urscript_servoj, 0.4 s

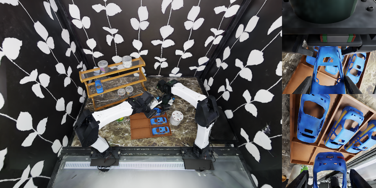R joints 35 111 93 -74 -22 92, 268 -62 126, -22 29 -93, -86 -50 4, 65. L joints -51 86 65 -32 7 7, 239 -13 163, 28 -53 -80, -86 -50 4, 50. Camera -158 75 873, 61 0 -79, 1 -100 1
servoj([0.6028, 1.9321, 1.6205, -1.2953, -0.3815, 1.6053]) # right
rq_move(79) # right
servoj([-0.8832, 1.5061, 1.1380, -0.5604, 0.1215, 0.1199]) # left
rq_move(119) # left

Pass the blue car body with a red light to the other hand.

servoj([0.5524, 1.9421, 1.6697, -1.3823, -0.3753, 1.5180]) # right
rq_move(74) # right
servoj([-0.8832, 1.5062, 1.1401, -0.5612, 0.1225, 0.1199]) # left
rq_move(235) # left
